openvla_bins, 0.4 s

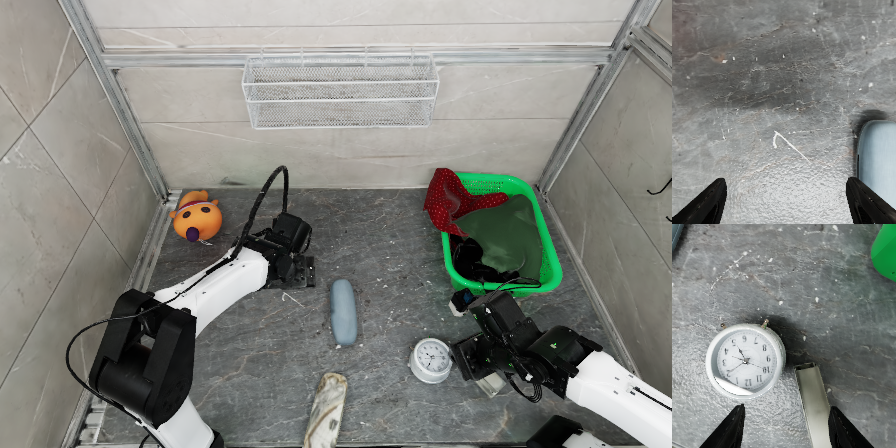R 258 250 775, -17 26 95, 91 -32 25, 59. L -114 120 880, -3 26 97, 100 -4 4, 85. Camera 860, -1 -65 -76

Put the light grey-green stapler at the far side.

172 145 116 138 112 116 160 193 160 114 135 131 132 237
